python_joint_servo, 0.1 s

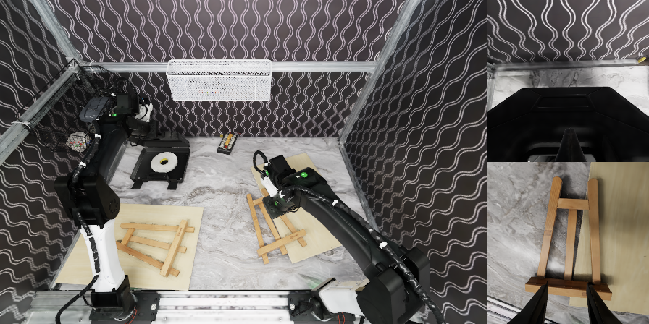R joints 29 81 72 -66 1 3, 260 -167 160, 23 11 -97, 43 -90 0, 40. L joints 1 128 128 -48 2 2, 588 313 206, 67 -2 -74, -3 -100 0, 0. Camera -56 -62 800, 63 0 -78, 0 -100 0
right.servo_j([0.498, 1.419, 1.254, -1.155, 0.017, 0.049])
right.gripper.move(0.040)
left.servo_j([0.025, 2.232, 2.236, -0.844, 0.043, 0.039])
left.gripper.move(0.000)

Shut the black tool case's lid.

left.servo_j([0.039, 2.029, 1.832, -0.709, 0.044, 0.057])
